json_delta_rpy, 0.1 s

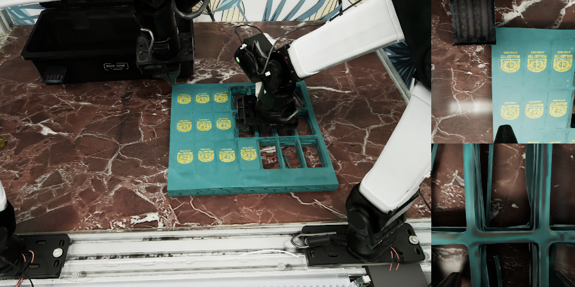R 282 -168 19, 33 0 -94, 1 -100 1, 74. L 316 27 135, 25 -5 -97, 2 -100 6, 0. Camera -201 -38 563, 62 -3 -78, -4 -100 1

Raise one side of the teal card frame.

{"right": {"grip": 0.82}}
